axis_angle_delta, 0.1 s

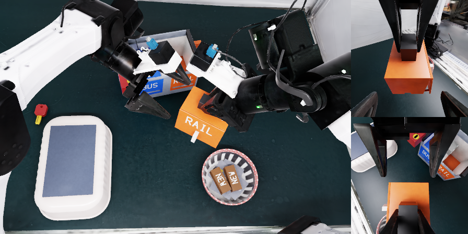R 256 -119 240, 29 49 -82, 86 -51 0, 22. L 292 -56 204, -47 -81 -34, -86 51 0, 85. Camera 1 2 714, 43 -10 -90, -5 -99 9

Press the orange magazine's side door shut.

right position: 0.1 0.0 0.0; rotation: 0.52 -0.82 0.25 0.2; gripper: 0.0
left rotation: -0.48 -0.81 -0.33 0.1; gripper: 8.6
